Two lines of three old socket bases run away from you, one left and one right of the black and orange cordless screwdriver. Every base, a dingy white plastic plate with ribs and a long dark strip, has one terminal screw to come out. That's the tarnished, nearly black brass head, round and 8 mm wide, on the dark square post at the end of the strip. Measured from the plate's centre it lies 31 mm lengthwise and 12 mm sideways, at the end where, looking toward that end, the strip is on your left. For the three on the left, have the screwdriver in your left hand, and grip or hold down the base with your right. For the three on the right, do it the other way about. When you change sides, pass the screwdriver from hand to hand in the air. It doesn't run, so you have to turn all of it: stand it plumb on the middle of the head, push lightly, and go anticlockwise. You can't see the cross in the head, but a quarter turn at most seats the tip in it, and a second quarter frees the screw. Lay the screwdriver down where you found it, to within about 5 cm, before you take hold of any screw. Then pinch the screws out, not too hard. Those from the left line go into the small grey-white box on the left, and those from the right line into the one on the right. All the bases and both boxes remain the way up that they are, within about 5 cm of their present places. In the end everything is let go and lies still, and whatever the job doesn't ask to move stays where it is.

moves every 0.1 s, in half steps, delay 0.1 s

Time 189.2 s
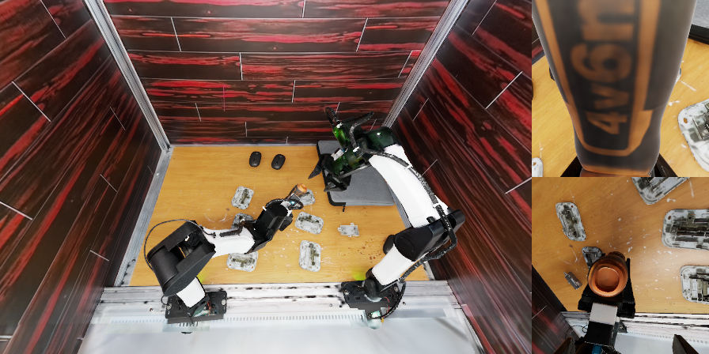C553 R544654354456590507581543459062 L520688358539548578577530444040

R571586482496494467492 L468516488454458499490
R565588493499496468489 L465522485452456501490
R562584501504496470492 L465526485452456501490
R561580504507496471488 L463538481452456506490
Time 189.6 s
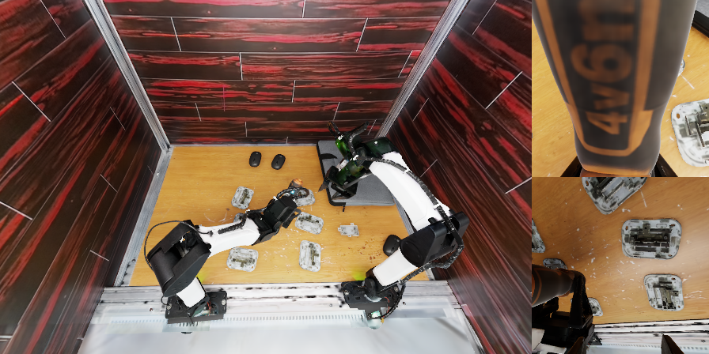C553 R553668352468595503586530459048 L519686358529562573587515453040

R562578506507494471492 L462550478449458509490
R562578506507494471489 L458554475446460511490
R562580506505494472492 L457552473446460511490
R561580504505496472483 L459546472445460509490
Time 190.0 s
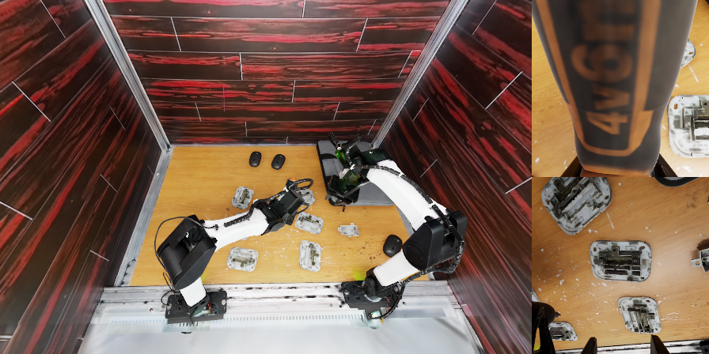C553 R561680352479598504590520461033 L519690356519577561594504465040

R561578504505496472487 L456544474446460511490
R554574504506496473493 L452544471444460512490
R550570504505496476500 L451544467443460514490
R540566502504496479500 L451544463443462514490
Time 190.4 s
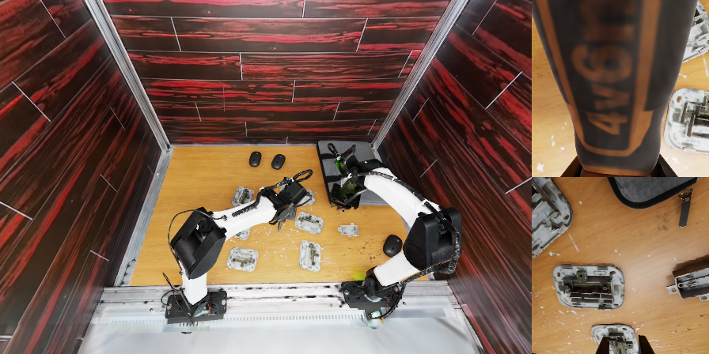C553 R568692353489599505591512461020 L518694357513589544598495481040

R530564500504496483500 L449542459441462515490
R523554497501496487500 L448542455441464515490
R518546496500498489500 L449540453439464516490
R515532495498498490500 L448550451445468518490
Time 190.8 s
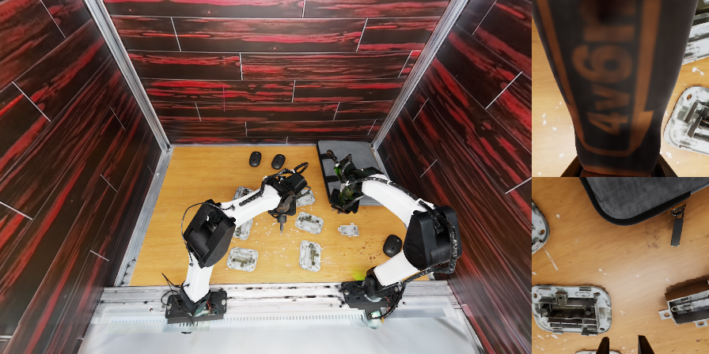C553 R570699354492599508592511463020 L517697357509596525600491499040

R516526493496498491500 L451556447451474517490
R517522488493498490500 L451548449461482520490
R517522484491498489500 L455544452469488520490
R518522481489500490500 L458540459476492519490
